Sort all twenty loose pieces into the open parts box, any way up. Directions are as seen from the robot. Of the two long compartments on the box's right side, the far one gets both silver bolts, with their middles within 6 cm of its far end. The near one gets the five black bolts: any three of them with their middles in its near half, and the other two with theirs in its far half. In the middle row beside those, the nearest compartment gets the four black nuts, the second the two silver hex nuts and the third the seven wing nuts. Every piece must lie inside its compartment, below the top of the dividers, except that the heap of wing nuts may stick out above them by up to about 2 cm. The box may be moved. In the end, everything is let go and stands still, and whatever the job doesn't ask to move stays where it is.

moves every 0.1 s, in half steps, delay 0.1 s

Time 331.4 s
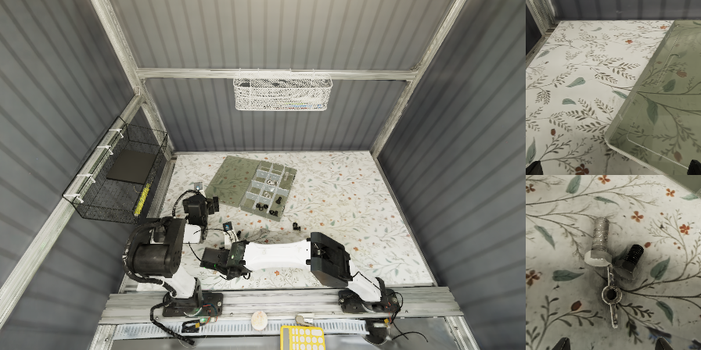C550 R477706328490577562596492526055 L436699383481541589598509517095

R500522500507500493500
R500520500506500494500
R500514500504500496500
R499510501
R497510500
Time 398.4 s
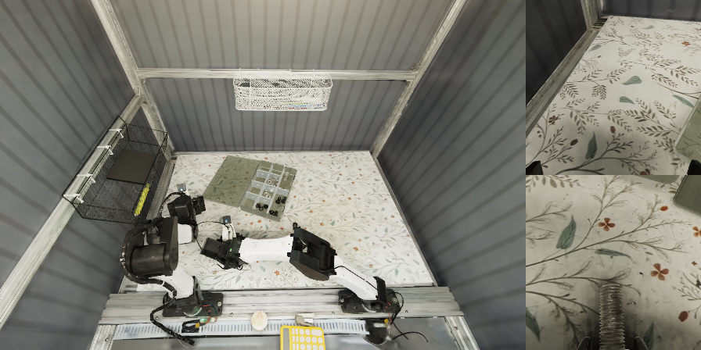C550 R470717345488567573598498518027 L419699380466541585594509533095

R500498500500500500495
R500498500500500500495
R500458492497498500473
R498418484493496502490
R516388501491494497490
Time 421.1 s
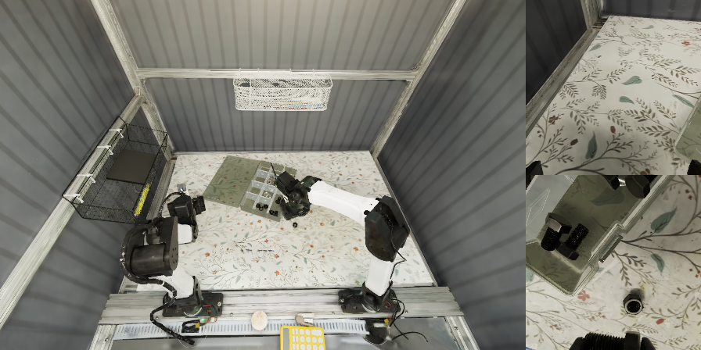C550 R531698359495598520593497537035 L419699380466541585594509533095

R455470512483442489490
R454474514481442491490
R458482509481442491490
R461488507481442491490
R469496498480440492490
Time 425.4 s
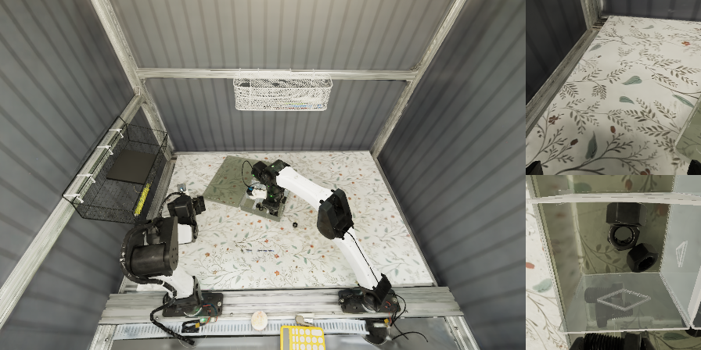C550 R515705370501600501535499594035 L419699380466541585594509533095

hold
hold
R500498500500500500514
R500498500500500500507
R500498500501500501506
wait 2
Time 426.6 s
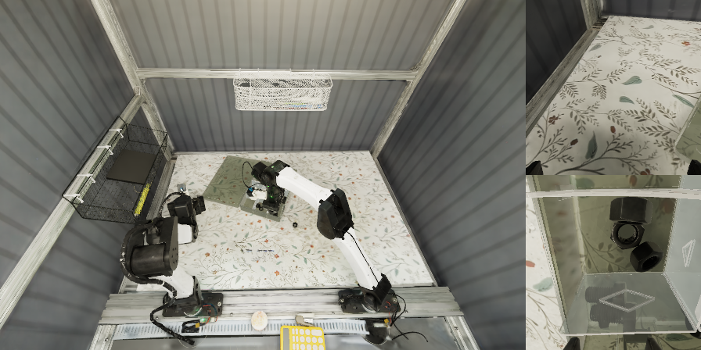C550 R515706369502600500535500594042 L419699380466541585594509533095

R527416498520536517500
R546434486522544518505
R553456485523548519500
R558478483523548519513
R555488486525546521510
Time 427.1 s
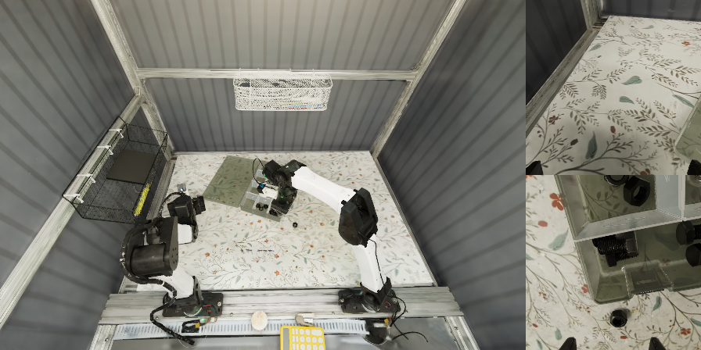C550 R525696362497600505552497585049 L419699380466541585594509533095

R540490499523538519506
R538496501525540521500
R540504502526542522500
R534504502522536518500
R526502511523538519500
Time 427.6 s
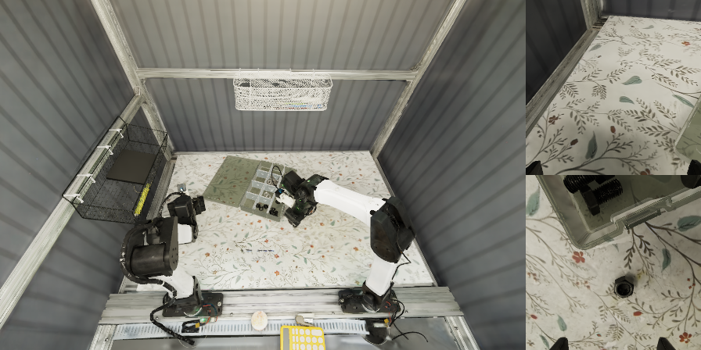C550 R538699353492599511570497571057 L419699380466541585594509533095

R516504521525538521500
R515506517520532517500
R503508523517526514500
R488508530516518512500
R486512529513514510500
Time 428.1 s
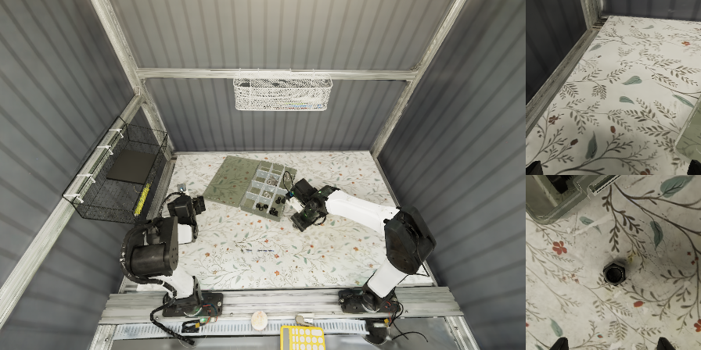C550 R543702351488598518581499559057 L419699380466541585594509533095

R491514524511512505500
R491514521510510504500
R493520519506510503500
R493522519506510503500
R493526516504508501500
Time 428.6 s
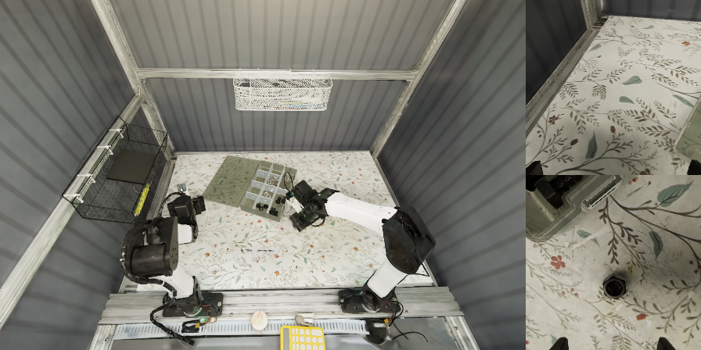C550 R541705352486597521583500556057 L419699380466541585594509533095

R495522514506508500500
R495514514506506500500
R496508516506506500500
R497508514506506500500
R497508514506506500500
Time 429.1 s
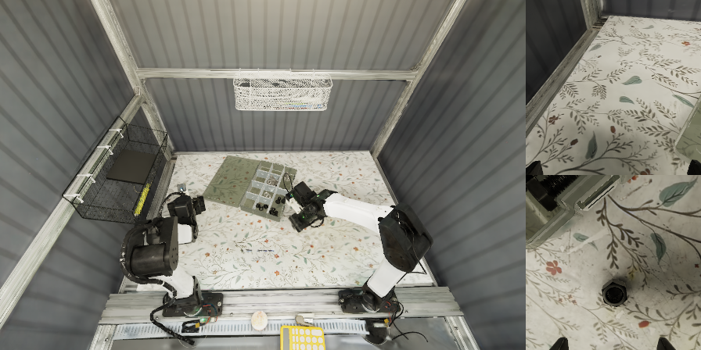C550 R541707353486597521584500554057 L419699380466541585594509533095

R497506514506506500500
R499508513506506500500
R499508513506506500500
R499508513506504500500
R499506513506504500500
R499506513506504500500
R499506513506504500500
R499506513506504500500
R499506513506504500500
R499506513506504500500
R500506511504504498500
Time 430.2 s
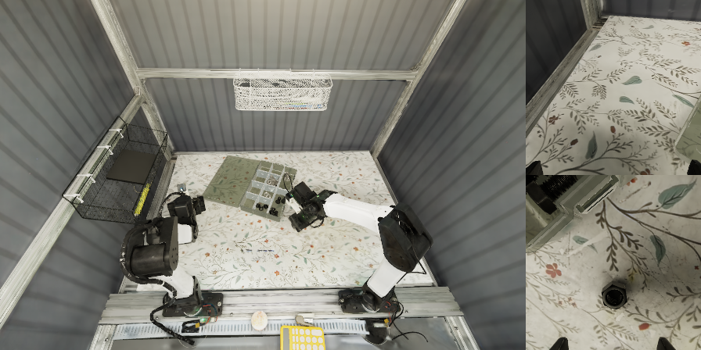C550 R541707353486596522584500554057 L419699380466541585594509533095

R500504508
R500502506
hold
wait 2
R496512507
R493526510
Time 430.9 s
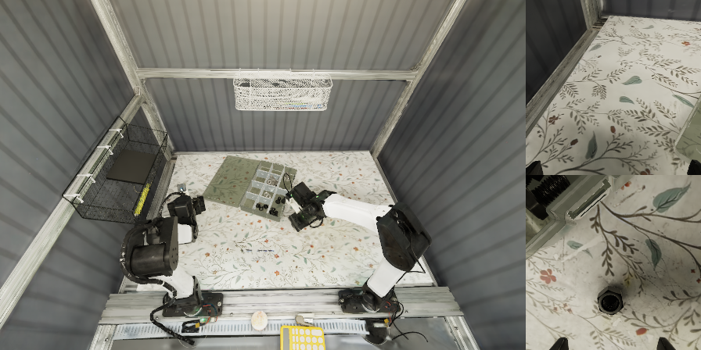C550 R541708354487596523585499553057 L419699380466541585594509533095

R495534514
R497534514
R500528514503498500500
R499520513
R497516509
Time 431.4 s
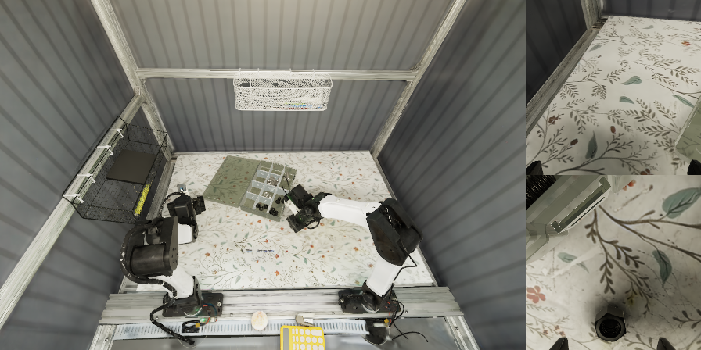C550 R540714356487596523585499553057 L419699380466541585594509533095

R496516507
R494516503501500501500
R493518502
R494516500
R496510502
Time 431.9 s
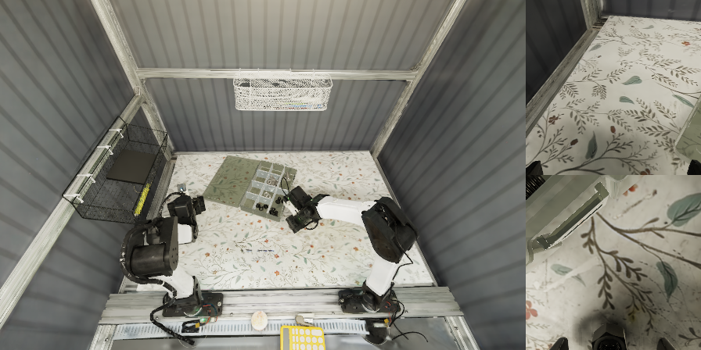C550 R539717357487596524585499553057 L419699380466541585594509533095

R499504501
hold
hold
hold
R501502499500500500461
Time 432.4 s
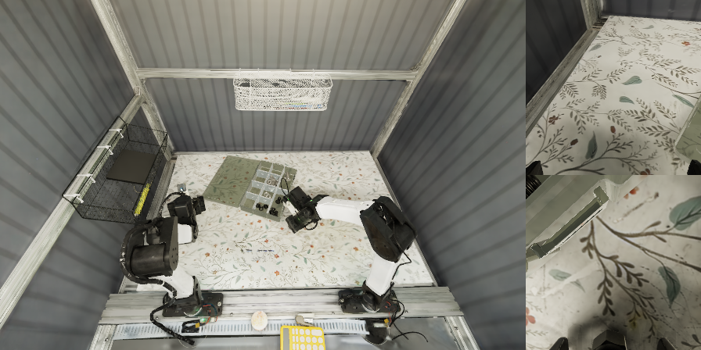C550 R539718357486596524585499552057 L419699380466541585594509533095

R501502499499500499461
R501502499499500499479
hold
hold
hold
R496458496499490501478
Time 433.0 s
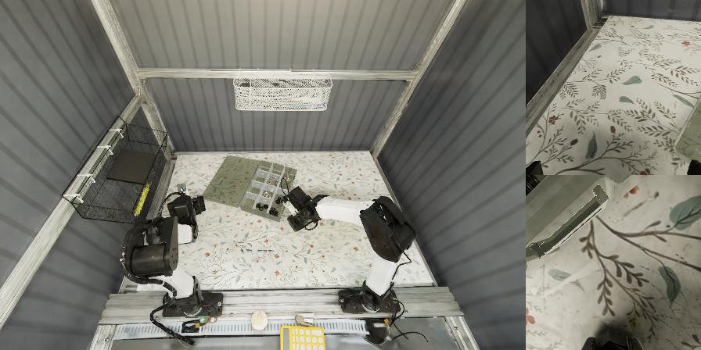C550 R539718357486596524585499552022 L419699380466541585594509533095

R490414493500480503490
R479388499497468497490
R463372506496460496490
R441382518496454493490
R430406516491450489490
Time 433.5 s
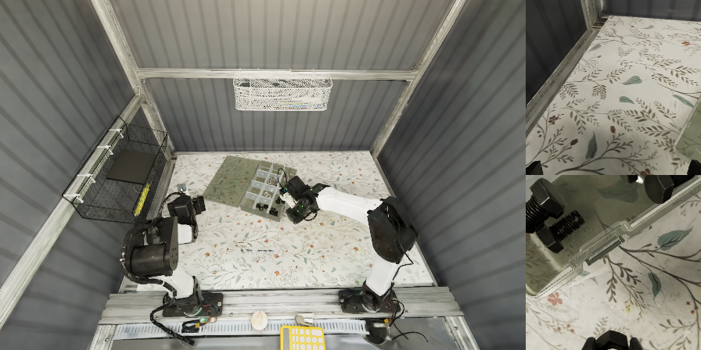C550 R535703361485596524579497561022 L419699380466541585594509533095

R427454510487454485490
R432484507484458485490
R437494508486462486490
R458492501489470492490
R453494505491470495490
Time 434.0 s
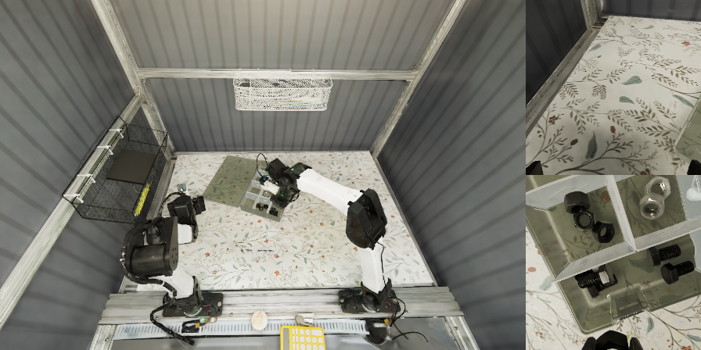C550 R519695370487597518562494578022 L419699380466541585594509533095

R446498507493470493490
R428502520494466494490
R428520517496460496490
R445530505494458494490
R467522494493464496490
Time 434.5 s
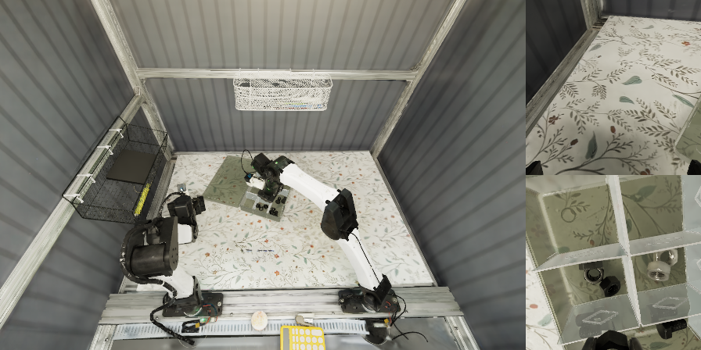C550 R507698378487598516548492587022 L419699380466541585594509533095

R480514489496470499490
R487508488497474500490
R491512486497482500490
R493522487497488500490
R494528486497494500490
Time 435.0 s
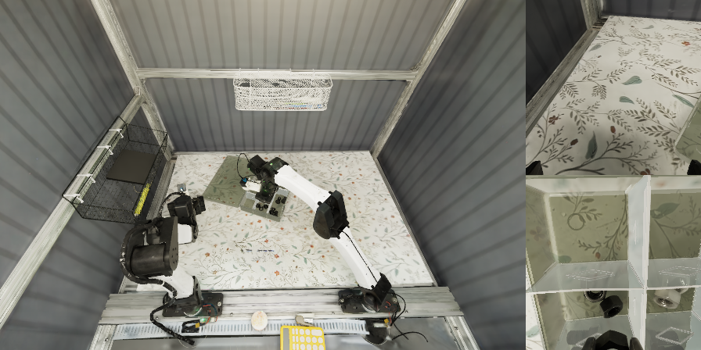C550 R505703379489598513537492593022 L419699380466541585594509533095

R493522490
R489508495500496503490
R487498499
R489498497502498504490
R491506495
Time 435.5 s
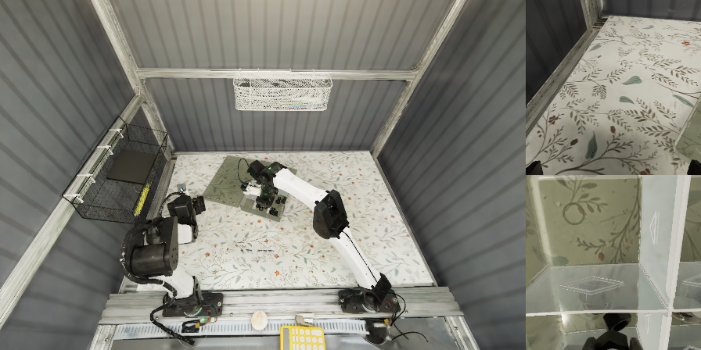C550 R506709378490599511536493593022 L419699380466541585594509533095

R494506492
R494502492
R491490495
R491486495
R493486493
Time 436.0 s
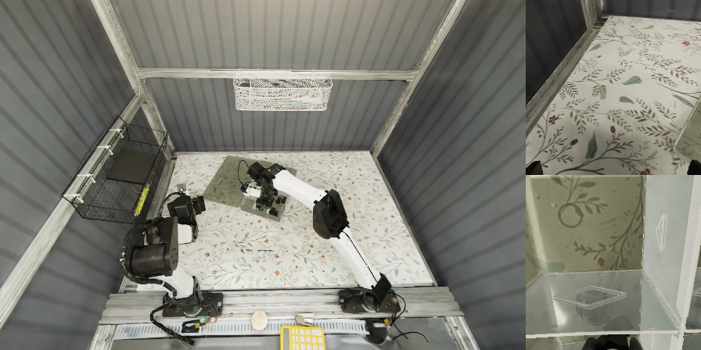C550 R506712378490599511536493593022 L419699380466541585594509533095

R493486493
R493486493
R493486493
R493486493
R493486493
R493486493
R493486493
R494486494
R496486496
R497486497
R497486497
R497486497
R497488497
R497488497
R497488497
R499488499
R499488499
R499488499
R499488499
R499488499
R499490499
R499492499
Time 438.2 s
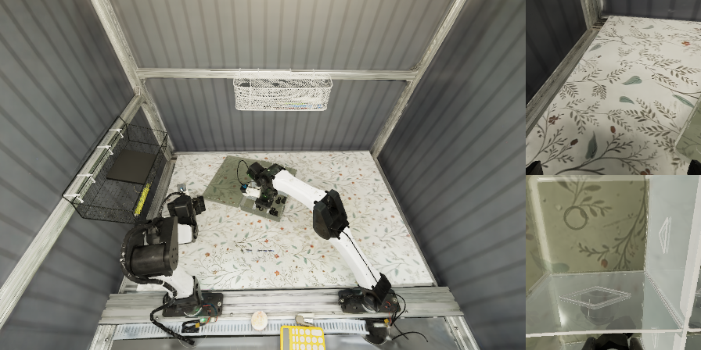C550 R505711378490599512536493593022 L419699380466541585594509533095

R501496499
hold
hold
R500496500
R499496501
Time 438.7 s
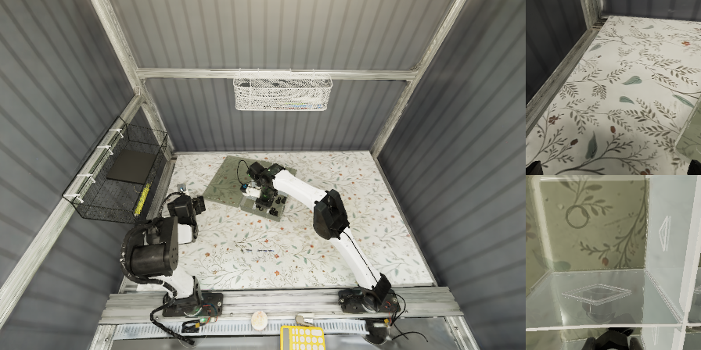C550 R505711377490599512536493593022 L419699380466541585594509533095

R499496501500500500514
R500498500500500500510
R499498501500500500508
R499496501
hold
R497496503
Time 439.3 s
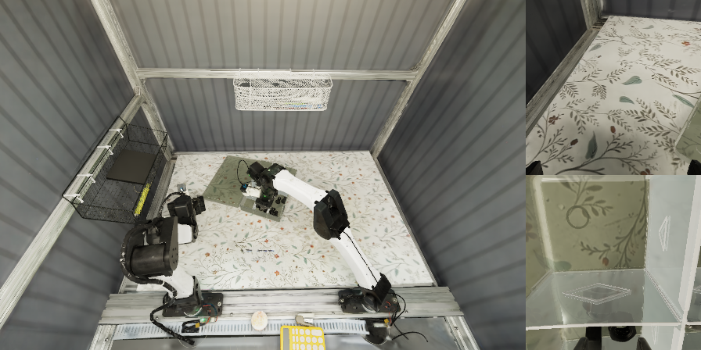C550 R505710377490599512536493593031 L419699380466541585594509533095

R497498503
R497474503504508501500
R497450503506516503500
R499422507510532507500
R500402511514544511500
R509392517516552512536
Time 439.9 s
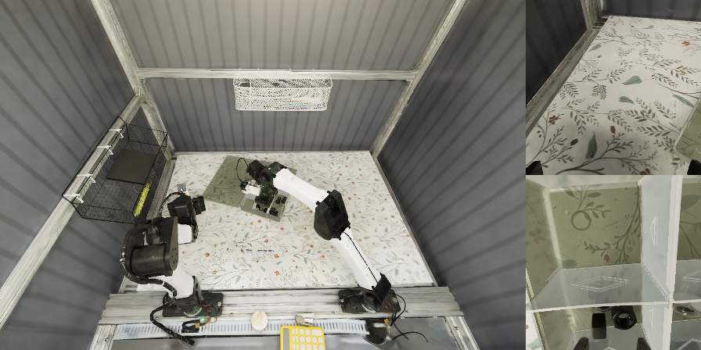C550 R504705377488598513542493590031 L419699380466541585594509533095

R513392521516556512536
R519400526517558514540
R526410528516558515527
R535416530517558517517
R538416539519558521500
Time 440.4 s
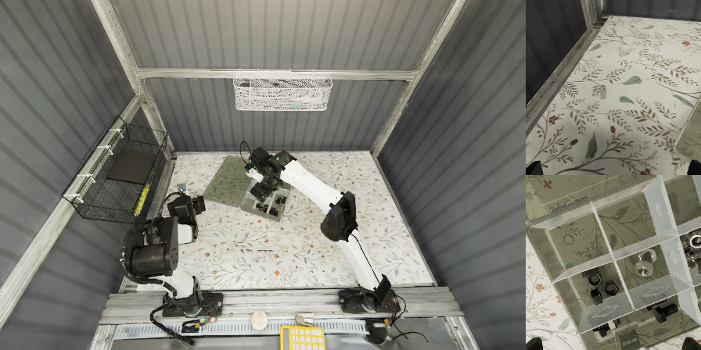C550 R506685379484595526568491573091 L419699380466541585594509533095

R541424544516558521500
R541436550516560521500
R539452543513560521500
R536458529512560520500
R525468521510546515500
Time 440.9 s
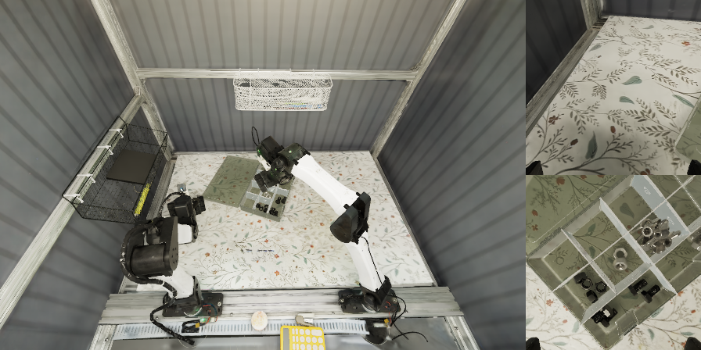C550 R512671381484591537587496549093 L419699380466541585594509533095

R513476524510532510500
R506492528509520505500
R503502528507514501500
R503502528507510501500
R503502528507510501500
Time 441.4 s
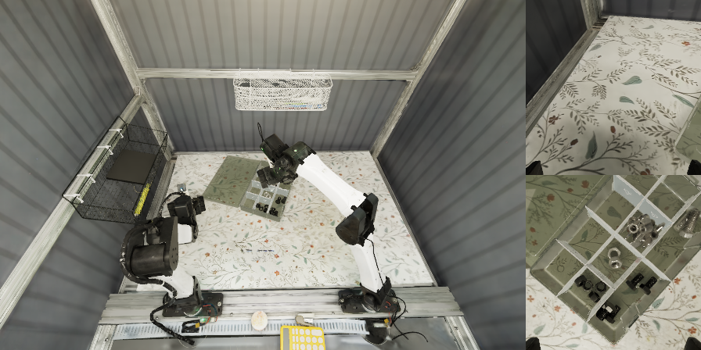C550 R514667381484590541593500536093 L419699380466541585594509533095

R503504528507508501500
R502504527507508501500
R502504527507508501500
R503504525506508500500
R503504525506508500500
R503504525506508500500
R503504525506508500500
R503504525507508498500
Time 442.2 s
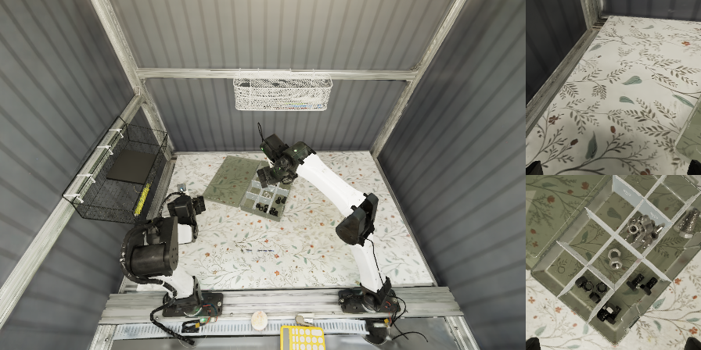C550 R514667381484590541593500536093 L419699380466541585594509533095

R500504523506506500500
R500508520504504498500
R499510518
R498510517
R499510516
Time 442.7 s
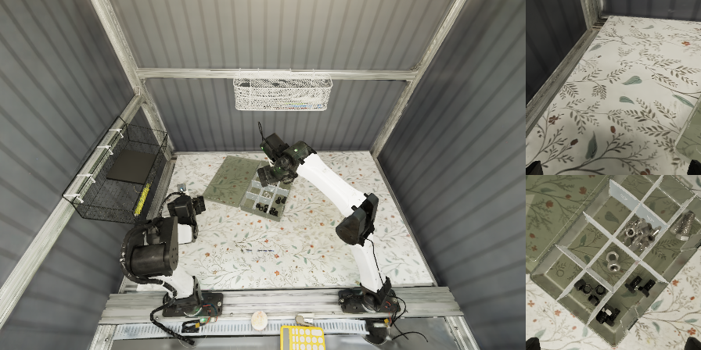C550 R514666382484589543594500534093 L419699380466541585594509533095

R499514516
R499516516
R499516516
R500516514
R500516514
R500516514
R502486521507494504500
R506456528512484511500
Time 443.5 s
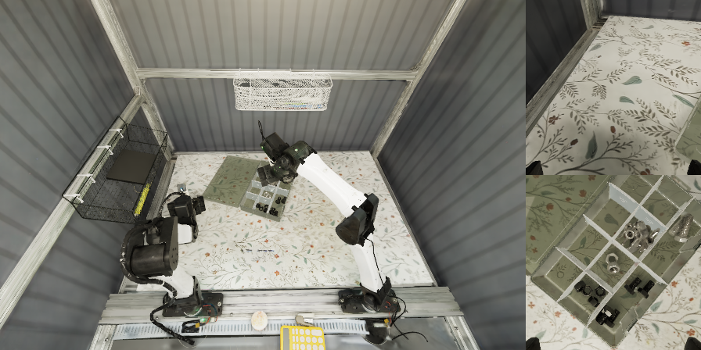C550 R514666382484589544594500534093 L419699380466541585594509533095

R514480538514470511500
R514504541514458511500
R514528544520450511481
R501534554526446514481
R493538562531442516460
